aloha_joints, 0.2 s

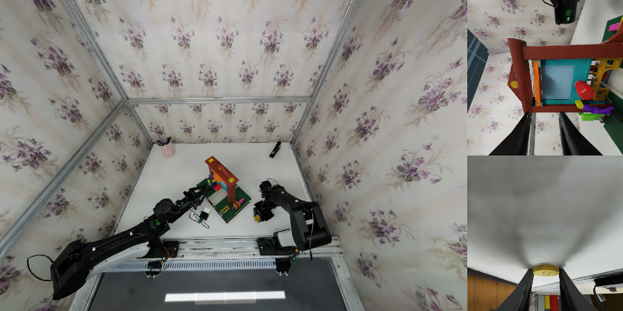R joints 11 81 35 -53 -21 69, 142 -211 15, -20 33 -92, -85 -52 0, 31. L joints -50 48 15 35 -1 91, 210 58 234, 66 -75 1, 3 1 -100, 36. Camera -128 -71 883, 65 -1 -76, -2 -100 0
[-0.866, 0.842, 0.259, 0.603, -0.010, 1.594, 0.42, 0.198, 1.418, 0.615, -0.929, -0.370, 1.202, 0.37]

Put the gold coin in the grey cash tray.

[-0.866, 0.842, 0.259, 0.603, -0.010, 1.594, 0.43, 0.193, 1.386, 0.649, -0.998, -0.369, 1.197, 0.00]
